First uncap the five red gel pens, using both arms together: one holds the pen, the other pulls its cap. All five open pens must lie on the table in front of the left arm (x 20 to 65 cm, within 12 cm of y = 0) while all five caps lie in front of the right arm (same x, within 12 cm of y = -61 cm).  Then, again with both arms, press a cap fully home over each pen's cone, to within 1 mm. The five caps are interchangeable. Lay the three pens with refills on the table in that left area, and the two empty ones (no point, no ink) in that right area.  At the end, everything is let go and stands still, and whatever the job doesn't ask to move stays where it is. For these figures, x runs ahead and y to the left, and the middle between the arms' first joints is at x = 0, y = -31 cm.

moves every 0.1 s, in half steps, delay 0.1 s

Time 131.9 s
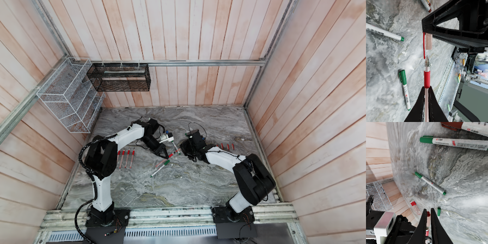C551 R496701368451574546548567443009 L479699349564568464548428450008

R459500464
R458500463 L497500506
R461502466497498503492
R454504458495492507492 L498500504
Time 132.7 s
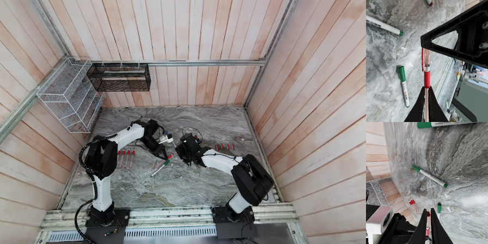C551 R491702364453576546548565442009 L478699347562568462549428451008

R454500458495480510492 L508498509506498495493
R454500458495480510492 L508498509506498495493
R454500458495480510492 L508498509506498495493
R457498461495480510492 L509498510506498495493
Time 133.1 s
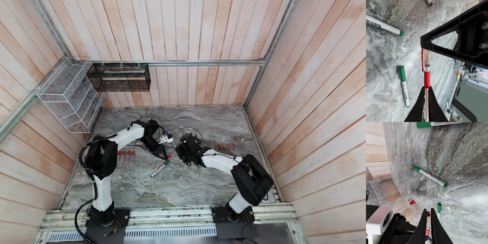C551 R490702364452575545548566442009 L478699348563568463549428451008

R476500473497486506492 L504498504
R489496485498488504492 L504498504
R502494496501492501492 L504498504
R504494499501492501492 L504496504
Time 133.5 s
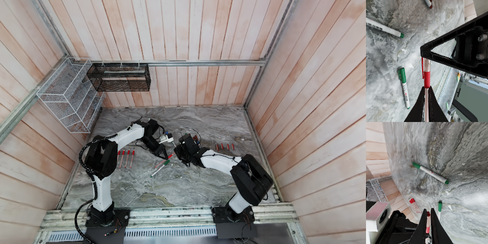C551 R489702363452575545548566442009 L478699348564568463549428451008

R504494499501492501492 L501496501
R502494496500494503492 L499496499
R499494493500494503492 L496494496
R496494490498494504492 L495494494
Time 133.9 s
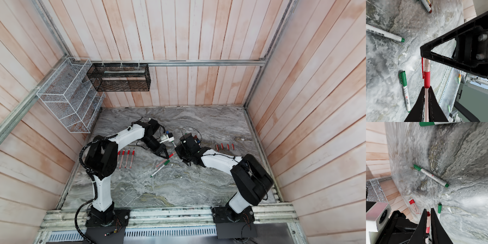C551 R490702364453575546549566443009 L479700349565568465548428449008

R496494490498494504492 L496494493
R496494490498494504492 L496496493
R496494490498494504492 L496496493
R498494491498494504492 L496496493
R498494491 L497496494
R499494493 L497496497
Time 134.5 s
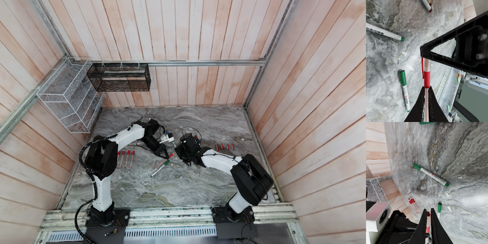C551 R490702364452575545549566443009 L479699349564568465548428450008

R500496494
R500498497
hold
hold
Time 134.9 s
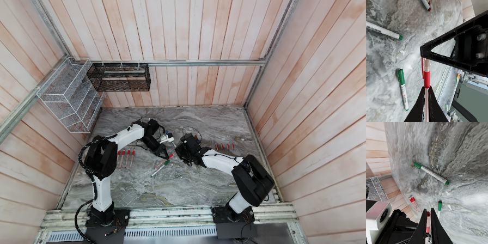C551 R490701363450574544549566444009 L479699348565567464548427451008

hold
hold
hold
hold
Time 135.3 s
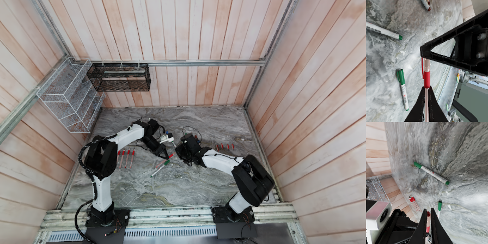C551 R490701363450574544549567444009 L479699348565567464548427451008

hold
R508502506
R518502514
R538502533
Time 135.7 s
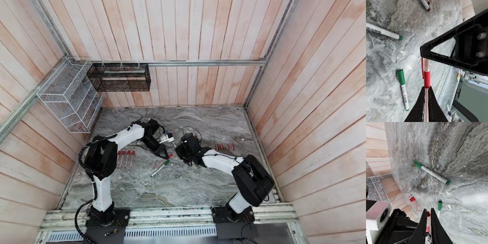C551 R490701363449574544550567444009 L479699348565567464547428450008

R559502550
R576504560497502494492 L496504498
R591508571498506489492 L490504492495498507493
R614514575491500476492 L464508493498486515493
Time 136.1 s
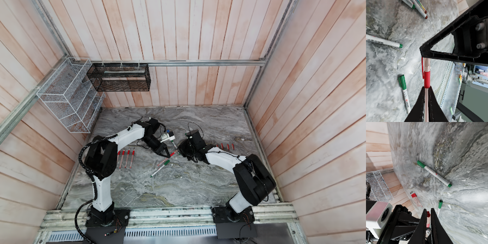C551 R494699367442571539550569448009 L481698350567567467544428446008

R614520564482486465492 L445508502503474521493
R617520545471460450492 L409504518517452533493
R630524530462440437492 L389500539531434543493
R651536514457428423492 L366502552536420554493
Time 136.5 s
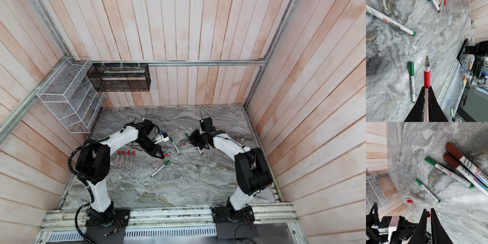C551 R510697380449580532564560452009 L470699349561576477559437449008

R667548494456420413492 L354508565537410564493
R670572473458420406492 L348530571531404569493
R673586467464422403492 L341550569523402573493
R647602466470438416492 L361578559515412564493
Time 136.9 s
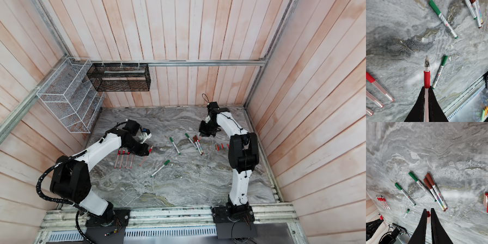C551 R528701388471595509593530478009 L449699355536592512590469469008

R626608475478454431492 L381592551513424556493
R594596482485476451492 L423592540510446537493
R571588486489490464492 L456592532509464522493
R556568493493502471492 L480570526508476509493
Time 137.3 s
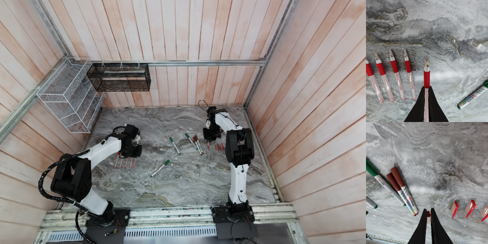C551 R539714384493600498600507503009 L433711359505598521600495496008

R547554498494506476492 L493552525508482503493
R544540498493510477492 L499532523508486500493
R543532494491510478492 L501524518507488499493
R543530491490512477492 L498520510504488499493
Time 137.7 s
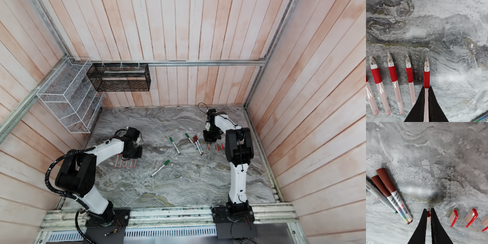C551 R539718384495600499600505506009 L431717361502597524600498499008

R542528489488512478492 L498518507503488500493
R543528488488512478492 L498520504503488500493
R542528489488512478492 L498520504500488500493
R539522489491512481492 L500518503500490500493
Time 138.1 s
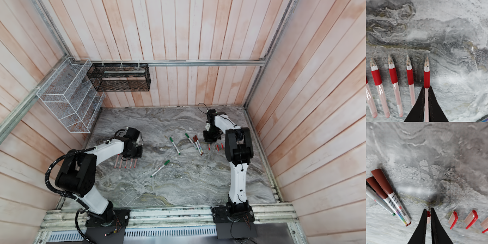C551 R540720384496600499600504506009 L431718362501597525600498501008

R534516490492510483492 L501510504500494500493
R530516492494506484492 L503502503
R523514493495504486492
R516510494496500490492
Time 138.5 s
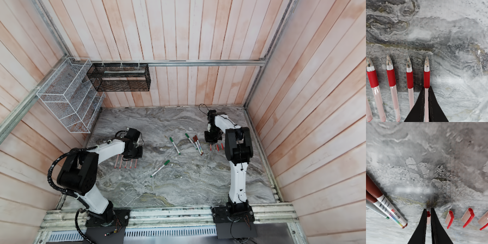C551 R543721384500600496600500501009 L431719363500597526600498505008

R510508496497500494492
R504506499
hold
hold
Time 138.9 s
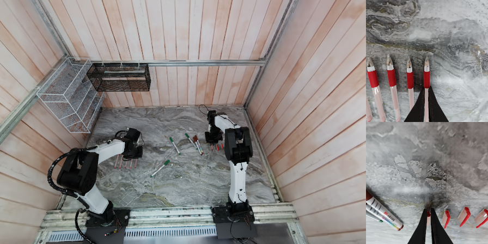C551 R545722383504600495600496501009 L431719363500597526600498506008

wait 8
R497492500504498502516 L500490500503500500517
R499484501506498503516 L500482500506500497517
R496474501508498503514 L500472500510500496514
R490460504511498506500 L500462503513500496500
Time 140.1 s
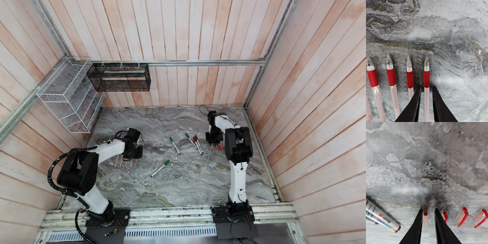C551 R546723383506600494600494500024 L431719362500597525600498505023

R489442502511498506500 L500444506513500496500
R489424502511498506500 L501432507510500496500
R488422492521498508500 L480440505507500499500
R487418485533500510500 L461444511507500499500
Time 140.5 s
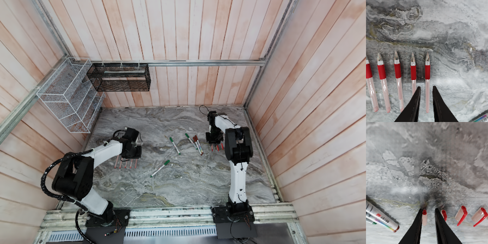C551 R547722382507600494600493501025 L430714361501596528600498505024

R483434491533500510500 L419456509511500501500
R480454508529500511500 L385466510511500501500
R477468529526498511500 L372476508514502501500
R479472524521500511500 L377486504511506501500
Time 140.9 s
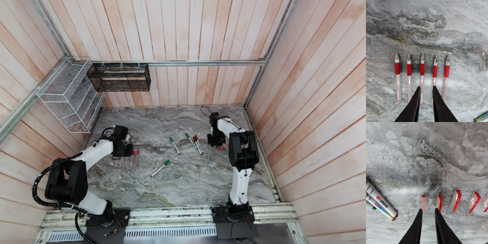C551 R548719377507600500600493500025 L416710362498595530600499510024

R479464522518498511500 L416502506513510499500
R478460520518498511500 L447508513513514499500
R478458517515498511500 L482504516513514496500
R479460516515500511500 L498494518513512496500
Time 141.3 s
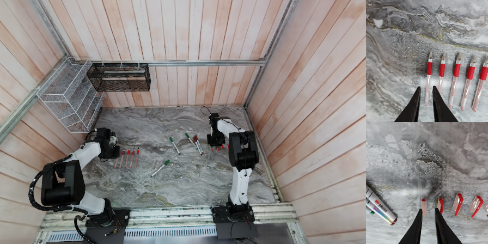C551 R548720378507600502600493500025 L400712360496595530599501511024

R481460515512500510500 L502490520512508495500
R484466512511500509500 L502492514510504496500
R485480508507500507500 L502492511507502496500
R490492504 L502492511507502496500
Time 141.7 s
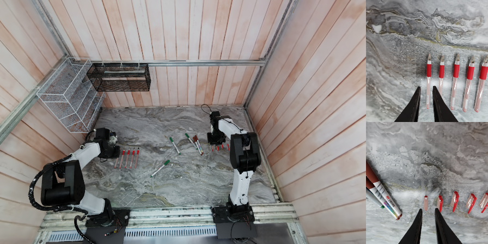C551 R547715380505600507600495500025 L400712361497595532600501507024

R493498504 L501492510507500496500
R496498504 L500492508506500497500
R497498503 L500494506
L501496501
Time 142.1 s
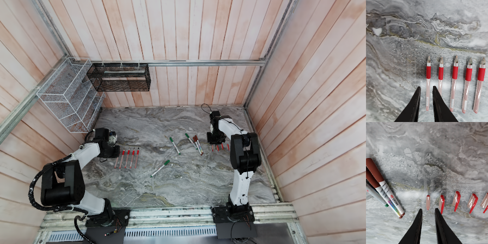C551 R546715380503600507600497500025 L400712362499594534600499507024

L501496501
L500496500
hold
hold
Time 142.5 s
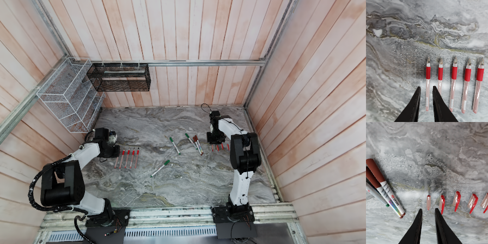C551 R546714380503600508600497500025 L400712362499594535600499507024

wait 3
R501512501496500498500 L503510497496502501500
R501520501493500498500 L504520496493506501500
R501536499489500497500 L504534496487506498500
R502554493483498496500 L503550494482504498500
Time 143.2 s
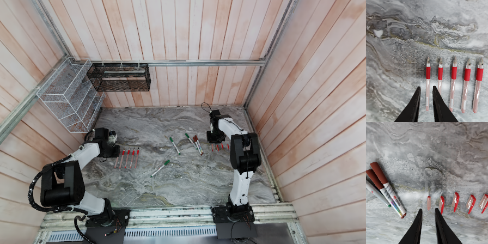C551 R545713382502600509600498500025 L400712362499594535600499506024

R502562487480500496500 L504552496482502498500
R503556486483500496500 L503542500485502498500
R503540489487500498500 L503524506492502500500
R503530492490500498500 L501514510
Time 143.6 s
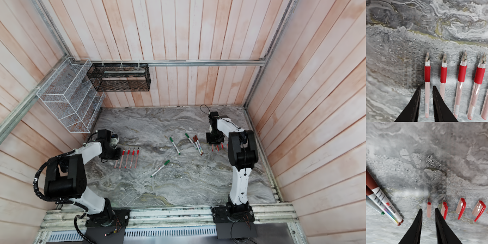C551 R545719381503600504600497500025 L401719360500596527600498505024

R502526493490500498500 L501508513
R502526493492500497500 L501504513
R503526492492500497500 L501504513
R503526489490500498500 L499504511
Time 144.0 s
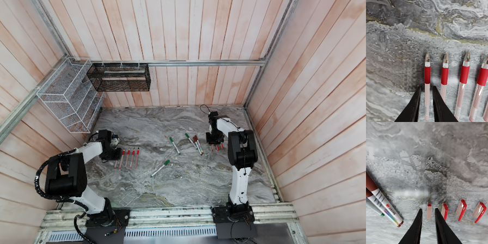C551 R545719382503600504600497500025 L401719360500597526600498505024

R503522489492500500500 L499504511
R502514490 L500504508
R503504494 L501502504
R503502494
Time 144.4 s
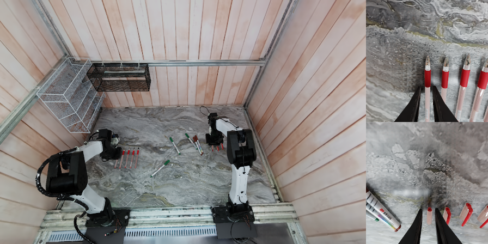C551 R545722381504600501600496500025 L401720361500597526600498505024

R503502494
R503502494
R503502494
R503502494
R502502496
R500502494
R500502494
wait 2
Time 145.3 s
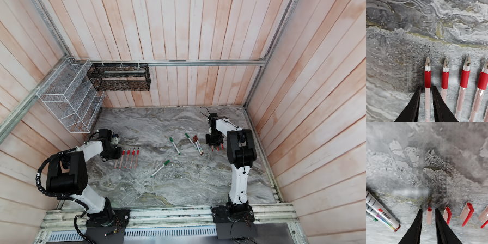C551 R545723380504600500600496500025 L401720362500597526600498505024

hold
hold
R500498500500498500476 L500502497499500499476
R500498500500498500476 L500502497499500499476
R499498501500500500491 L500502497499500499491
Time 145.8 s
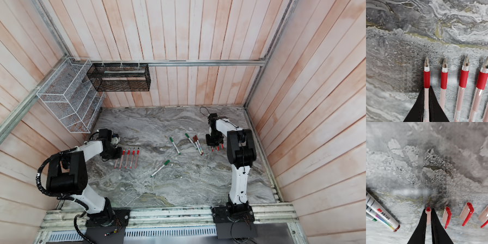C551 R546723380504600500600496500010 L401720362501597526600498505009

R499498501500500500492 L497500497499500501493
R500498503501500499492 L497500497499500501493
R500498503501500499492 L497502497499500501493
R500488503503500500492 L499492499503500500493
R500480503506500500492 L500482497506500500493
R500470503508500500492 L501472499508500500493
R500462506511500501492 L501464499513500502493
R500432506513500502492 L501436499513500502493
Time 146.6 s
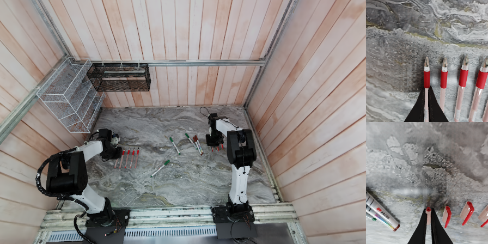C551 R546722379504600500600496500009 L401719362501596526600498504008

R497408506510500502492 L501416499510500502493
R480400502507510510492 L522406494506506495493
R463400504506520519492 L540400496505512487493
R425426489504542537492 L586422484500526476493
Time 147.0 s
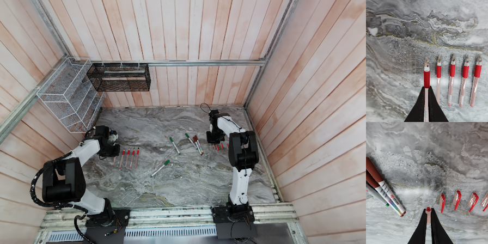C551 R545713380503600502600497498009 L401709362501596529600498503008

R392448476505560553492 L624444473496538463493
R361464472511576568492 L659468464491548454493
R345472476518586576492 L674476463488552448493
R337470494530590581492 L679476467487554444493
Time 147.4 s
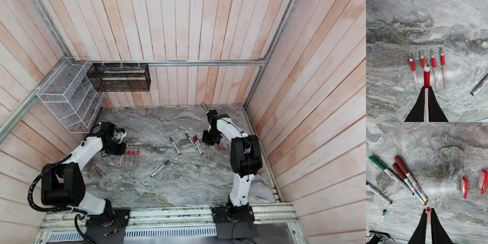C551 R532708374483599504594517472009 L419702359520595523597484485008

R334462516544594581492 L681478470483556443493
R342452525550584573492 L680484469477556445493
R351442533552574566492 L681482465474556445493
R383432541546556550492 L680478463470556446493
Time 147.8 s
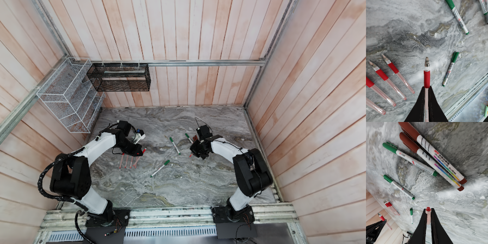C551 R511711364462590524569544443009 L445702355545589504583460461008

R413432541538544539492 L677474460466554447493
R450434546531532528492 L652472462468546453493
R473442541526522520492 L626472461469540460493
R484452536522514515492 L580470466476524471493
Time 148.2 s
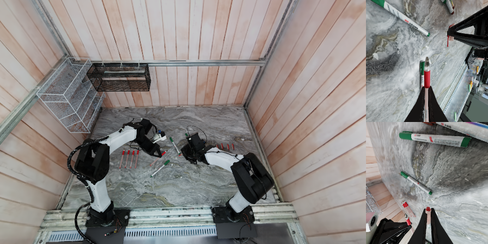C551 R499708364457581540552558438009 L471703352559577477560439448008

R487456531519510512492 L547470474483514478493
R486458526518506511492 L520472477488506484493
R486460523517504509492 L512476484491502487493
R488464519515502508492 L510480488492502488493
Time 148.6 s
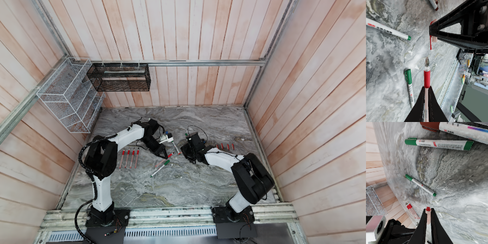C551 R499706366457579544548561437009 L478701350561572467551432447008

R489474515511502506492 L510480491493500490493
R494484511507500505492 L510480491493500490493
R497492506 L510482491493500490493
R499498501 L507484493495500491493
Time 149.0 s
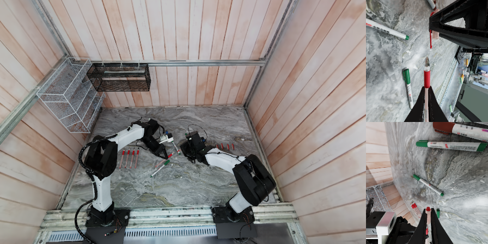C551 R497702368455575549546566440009 L478701349562570466550431448008

L506488495497500494493
L503492497
L501494499
hold
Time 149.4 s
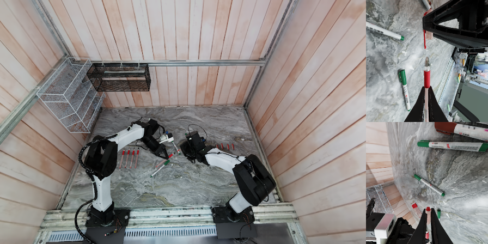C551 R497702369455575549545567441009 L479699348564568464548428450008

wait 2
R494498497
R492498494
R481498485500494500492
R470498476500490500492
R463498471500488500492
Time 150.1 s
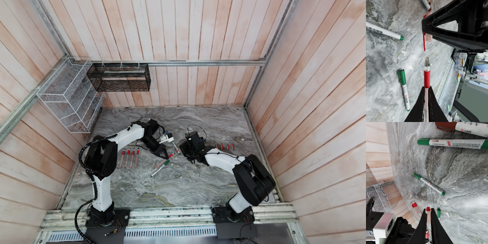C551 R496702368454575548546567441009 L479699348565567464548428450008

R463498469500488500492
R463498469500492500492
R456498464499494501492 L501498507
R454498458496494504492 L504498510506500497493
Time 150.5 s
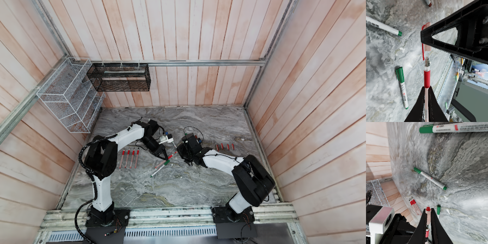C551 R491702364453574547549567444009 L478699347564567462548427452008

R458502460494494503492 L501500510
R458504460491490505492 L501500507
R451504452491484508492 L501500507
R459506461491484505492 L501500507
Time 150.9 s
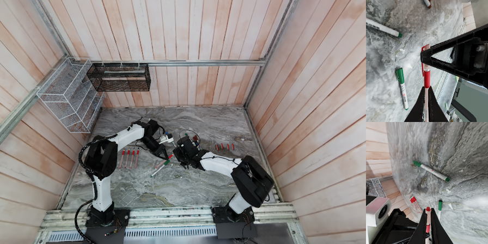C551 R488702361453574548548567443009 L479699347564567463549427452008

R464506463491484505492 L501500507
R465506464491482505492 L501500507
R465506464491482505492 L501500507
R465506464491482505492 L503500506
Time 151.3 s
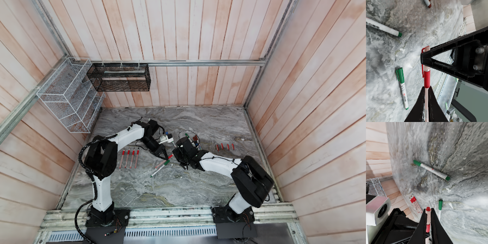C551 R487702361453574548548567443009 L478699347564567463548427452008

R465506464491482505492 L503500506
R470506470491484505492 L503500506
R476504476493486504492 L504500507
R491502490496488501492 L505500509
